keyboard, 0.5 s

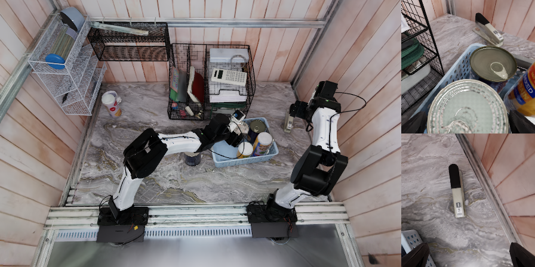R 459 750 561, 24 83 50, 91 -1 -41, 86. L 176 826 540, 72 45 53, 59 0 -81, 86. Camera 948, 1 85 53, 100 -1 0

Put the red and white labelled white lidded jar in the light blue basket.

L> a46 r42 s5 q5
